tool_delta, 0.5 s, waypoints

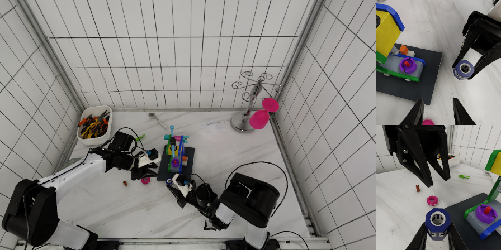R -74 792 351, -82 16 55, 56 0 83, 28. L -144 755 394, 73 68 7, 11 -2 -99, 36. Camera 893, -1 76 65, 100 1 0

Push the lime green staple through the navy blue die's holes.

R495587504532498494472 L402324475532518479501
